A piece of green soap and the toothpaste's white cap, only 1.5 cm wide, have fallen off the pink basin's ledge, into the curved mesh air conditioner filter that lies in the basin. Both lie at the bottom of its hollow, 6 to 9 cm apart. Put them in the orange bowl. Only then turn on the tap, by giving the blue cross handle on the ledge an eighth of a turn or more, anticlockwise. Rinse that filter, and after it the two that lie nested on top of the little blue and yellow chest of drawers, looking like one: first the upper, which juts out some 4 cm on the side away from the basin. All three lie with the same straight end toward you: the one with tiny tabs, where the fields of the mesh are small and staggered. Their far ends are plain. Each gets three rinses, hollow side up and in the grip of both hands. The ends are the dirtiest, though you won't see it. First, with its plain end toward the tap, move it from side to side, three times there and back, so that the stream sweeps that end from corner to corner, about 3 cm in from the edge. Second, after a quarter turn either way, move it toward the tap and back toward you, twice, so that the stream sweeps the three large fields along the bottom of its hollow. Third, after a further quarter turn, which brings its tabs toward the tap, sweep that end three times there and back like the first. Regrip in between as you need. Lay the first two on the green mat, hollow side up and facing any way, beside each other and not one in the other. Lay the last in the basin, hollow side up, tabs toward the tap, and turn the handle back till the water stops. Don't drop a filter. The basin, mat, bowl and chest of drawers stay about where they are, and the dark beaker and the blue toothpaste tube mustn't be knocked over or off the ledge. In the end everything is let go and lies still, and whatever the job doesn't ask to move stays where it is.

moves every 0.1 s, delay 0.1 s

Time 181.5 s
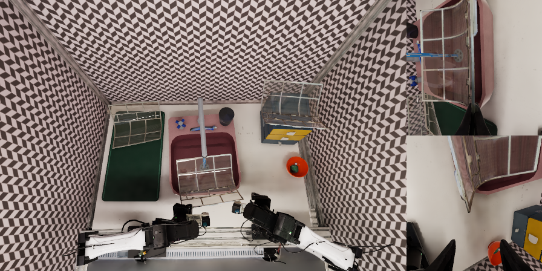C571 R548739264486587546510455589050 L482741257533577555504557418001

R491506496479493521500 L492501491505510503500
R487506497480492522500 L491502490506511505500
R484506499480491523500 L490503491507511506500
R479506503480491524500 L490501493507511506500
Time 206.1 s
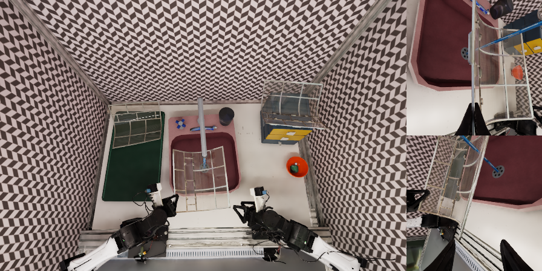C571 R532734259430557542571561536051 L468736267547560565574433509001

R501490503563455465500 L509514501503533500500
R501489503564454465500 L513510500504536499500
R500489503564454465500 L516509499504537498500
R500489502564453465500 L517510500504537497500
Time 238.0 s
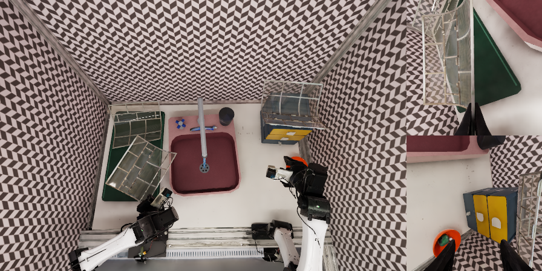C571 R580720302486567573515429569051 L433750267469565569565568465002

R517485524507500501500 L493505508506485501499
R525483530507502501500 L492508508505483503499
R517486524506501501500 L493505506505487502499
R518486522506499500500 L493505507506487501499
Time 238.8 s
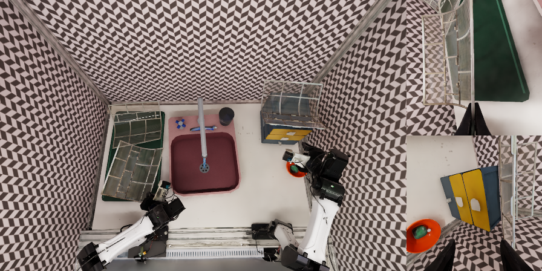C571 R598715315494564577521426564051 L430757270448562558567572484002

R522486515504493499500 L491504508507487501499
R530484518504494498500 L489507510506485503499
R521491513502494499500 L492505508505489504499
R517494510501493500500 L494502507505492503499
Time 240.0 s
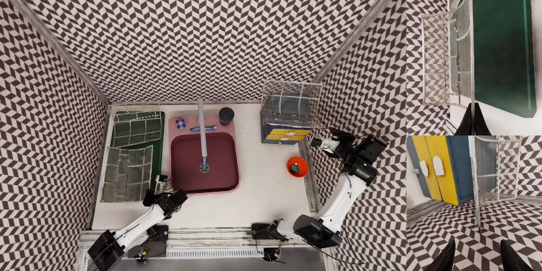C571 R625707329496561579512422561051 L427762273436559548568574500002

R503501506500496502500 L496496502502499503499
R499501503500496502500 L497497501
R498503504501496503500 L498498500
R496505506501497503500
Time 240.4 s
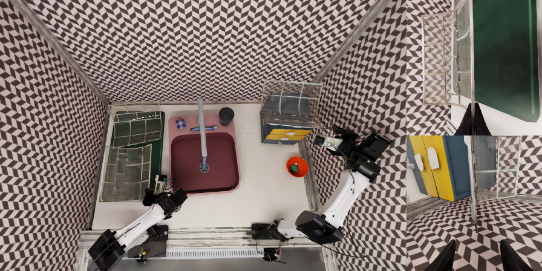C571 R627707331496561579511422561051 L426761273434557549566575503002

R497506508501497503500
R498507510500497503500
R498507508500497503500
R498504506501498503500
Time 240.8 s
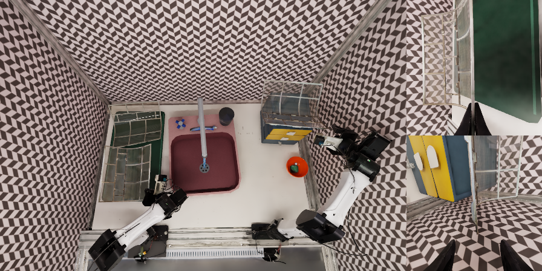C571 R628709332495562578512422562051 L426761273433556549566575503002

R496500504502498502500
R495498503502498502500
R495499503502497502500
R495500502501498502500
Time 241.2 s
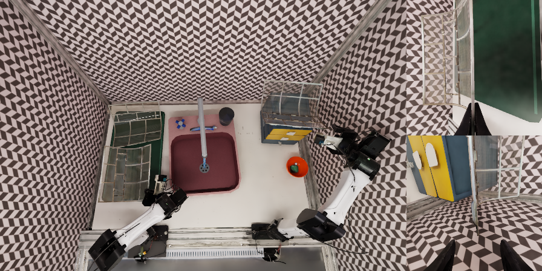C571 R628709332495562578512422562051 L425761273433556549565576502002

R495500502501498502500
R496500502
R496501501
R497501501
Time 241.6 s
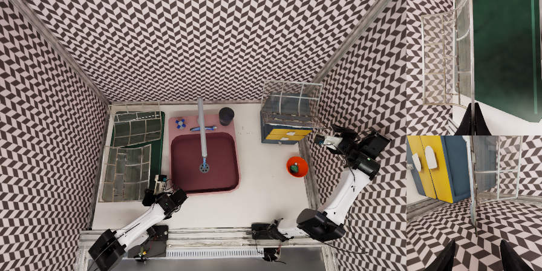C571 R628709333494561579511422561051 L425761273433556549565576502002

R499502501
R500502500
hold
R500502500
R500502500
R500502500
R501502500
R501502500
R501502500
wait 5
R499511510 L499511499499500499499
R498521521500499500500 L498521499498501499499
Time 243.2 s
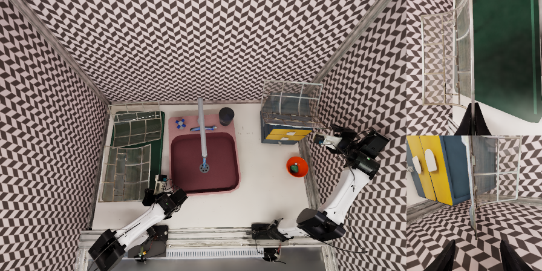C571 R627709333493561579512422561051 L426761273433556549566576502002

R498522521 L498523498
R501517519 L497527497
R504508515501502498500 L499528499499500498499
R504499510502502497500 L499525499
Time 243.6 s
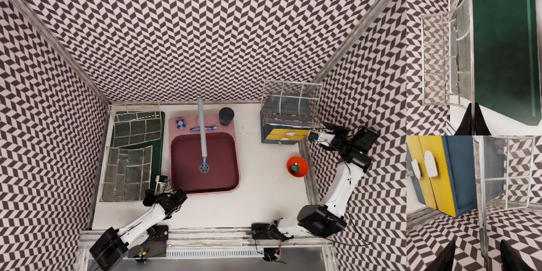C571 R625717339490562577512423563051 L425766273434557549565576500002

R503498507502501498500 L499521499
R504497503 L500514500
R504497502 L499510499
R504498502 L498507499
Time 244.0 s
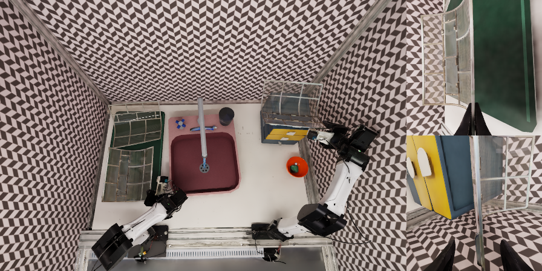C571 R625717340490562578511423562051 L426770273434558549566575500002

R503498501 L497507497
R503498501501501499460 L496507497499499499537
R503499500500501499460 L496506497499499500537
R502499500500501499468 L497505497499499500524
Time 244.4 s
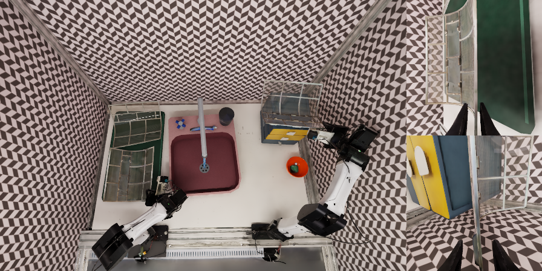C571 R626717341491561579511422562022 L425771273435558549566575501026

R501499500500501499488 L500503498
L500503499
L500502499
hold
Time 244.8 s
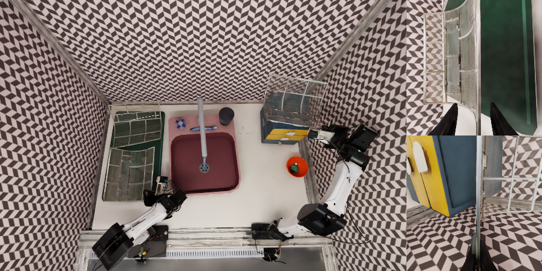C571 R626717341493562578511422562002 L425772273434558548566575500038

R499498500
R499494500 L503497497
R498490500 L507494495
R498480498 L513487490
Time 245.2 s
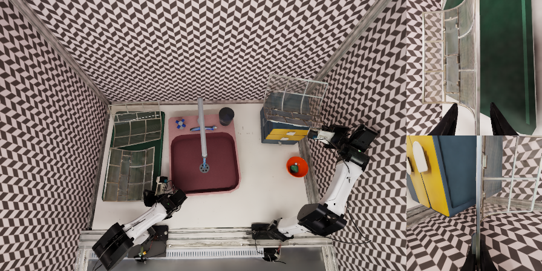C571 R627717341493562578511422562001 L425772272434558548566575501038

R497470497502499500499 L519481487
R495466492504499500499 L515480488
R492471488504499501499 L507484489
R489477485504499501499 L500488490499497501500
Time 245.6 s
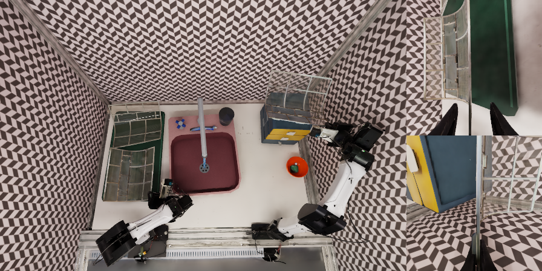C571 R626710341494560580510421560001 L431769270436559550568574499038

R489474484505499501499 L500490493
R489470484506499500499 L501491495
R490476486505499501499 L502492497
R491482488504499501500 L501493498
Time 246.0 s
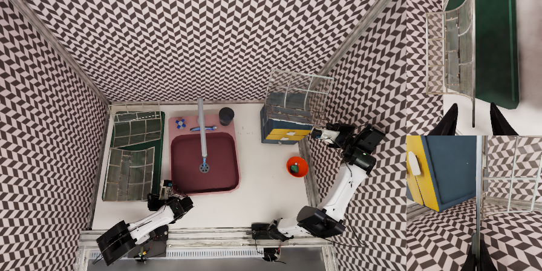C571 R625706338494558581510419558001 L431768268435559548567574501038

R492484489504499501500 L501493499
R492484488504499501500 L501493500
R492482488505499501500 L501493500
R492480488505499501500 L501495500
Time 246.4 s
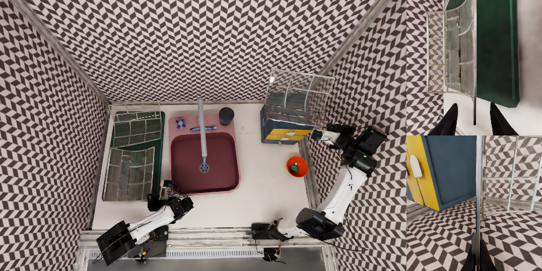C571 R624704337494557582510418557001 L431767268435559548567574501038

R492482490505499501500 L500497499
R493485492504499501500
R494488493503499501500
R494489494503499501500
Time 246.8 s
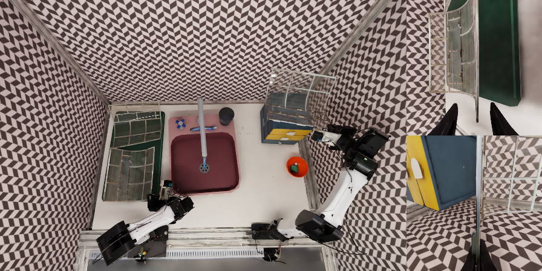C571 R624702336494555583510417556001 L431766268434558548567575500038

R495489494503499501500
R495489494503499501500
R495490495
R496493496
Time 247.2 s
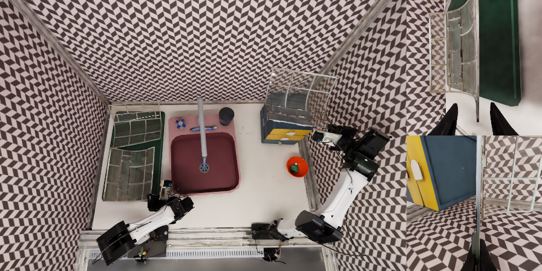C571 R623700335493554584510417554001 L431766268434558548567575500038

R497497499
hold
R501503501
R501503501
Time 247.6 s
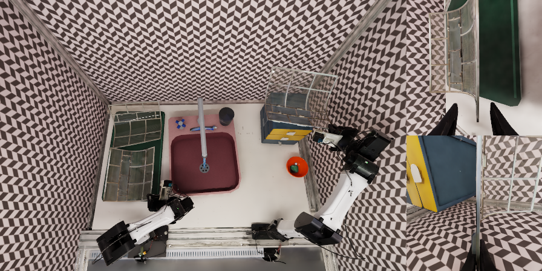C571 R622699334492552585510416553001 L431766268434558548567575500038

R501503501
R501503501
R501503501
R501503501
R501502501
R501502501
R501502501
R501502501
R501502501
R501502501
hold
R501502501
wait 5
R495502495 L506498501500502499514
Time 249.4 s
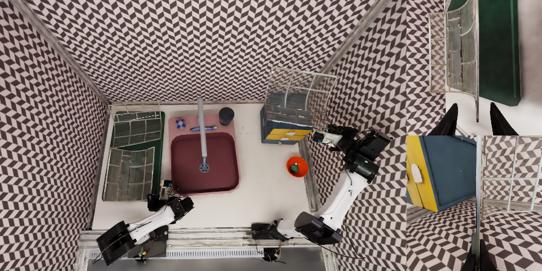C571 R622699334492553585510416553001 L431766268434558548567575500038

R489504490499501500500 L512495502499505499514
R479506481498502499500 L524490503498509498507
R471498473499504498500 L531486503497512498500
R466491471501503497500 L531485501496513499500
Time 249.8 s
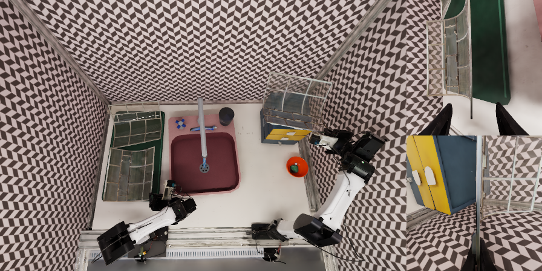C571 R620706331492558581514420558001 L437764269440561552570572497051

R467489470501504497500 L529484500495514501500
R469496471500505498500 L528484499495515502500
R469503470498506499500 L530483500495516502500
R479502479499505499499 L519489500495512503500
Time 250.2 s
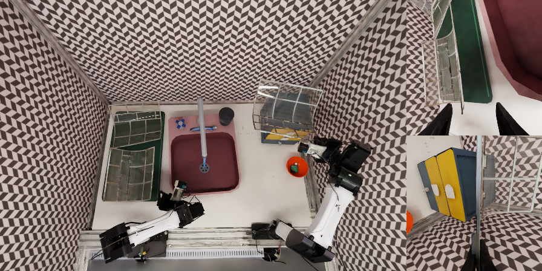C571 R608706322494559580513421560001 L450759270452564560572568485051

R481500478499505499500 L516489499495512503500
R480502475498506499500 L516489497495513503500
R471507470497505499500 L522485496495516502500
R478502475498504499500 L515488497497512502500
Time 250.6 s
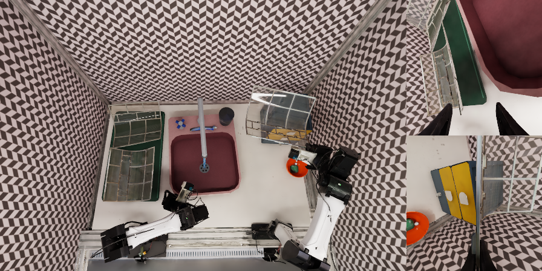C571 R600709316496562578515423562001 L457756270460566563569567474051

R482501473498503499500 L510488496497512502500
R484505471496503499500 L507487493496514502500
R478512465494501500500 L510482492496516501500
R482507472496500500500 L507484494497512500500
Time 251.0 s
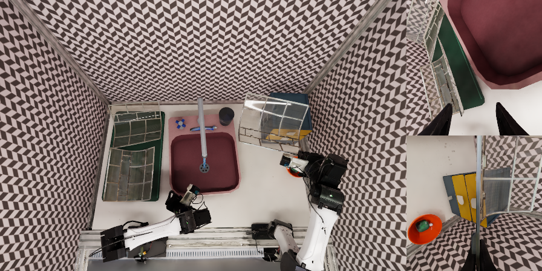C571 R592711308497565576515425564001 L463753269468568566565566463051

R484507470496500499500 L506485494497513500500
R484509468495499499499 L506486493497514501500
R478513462493496499500 L510484491497517500500
R484509469495498499500 L508486494498513500500
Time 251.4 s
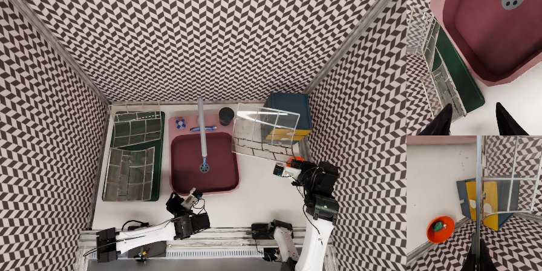C571 R585714300494568573513428568001 L466749266478570568560565453051

R484509469495497499500 L508486494497513500500
R483512467494497499500 L509486493497514500500
R478515462492496499500 L512483491497516499500
R485511470494498499500 L508486493498513499500
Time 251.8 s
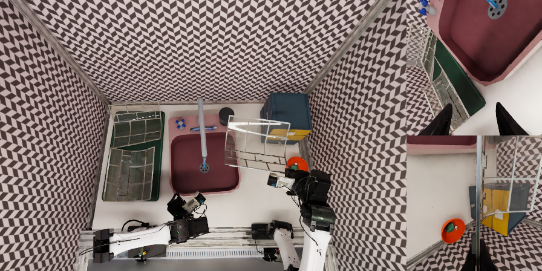C571 R578717291490572568509432573001 L469745264487572568553563444051

R486514472494499499500 L508486493498513499500
R486520472494499499499 L510485493497515500500
R482524469493497500499 L513483491497517499500
R483528470493497501500 L517481491497518498500
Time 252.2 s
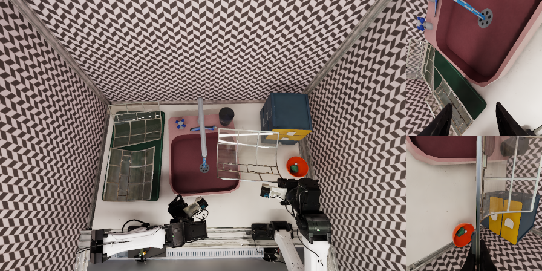C571 R571722281486576563503436577001 L472741262496574568545562435051

R485529474493499501499 L519482491496518498500
R484532477493499501500 L522483491496518497500
R484532478494499501499 L527483491496519497500
R486531480495500502500 L532484491496520496500
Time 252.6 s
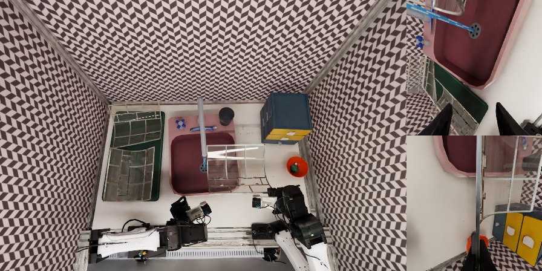C571 R563733273480582554497444583001 L477736260507576564533559427051

R488527483497501503500 L534484492496520496500
R491520490498502503500 L538484492496521496500
R493512495501502503499 L539485491496521497500
R494505500502503503499 L538486492496519496500
